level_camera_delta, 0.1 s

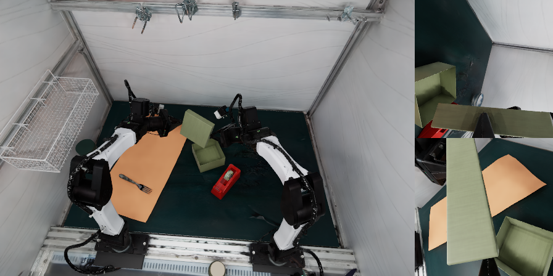R 27 742 520, -79 52 32, 56 42 71, 0. L -115 739 590, 82 40 40, 34 -91 22, 0. Camera 977, 0 82 57, 100 0 0

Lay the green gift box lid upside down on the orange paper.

R493500538532501488500 L485509482526518505500
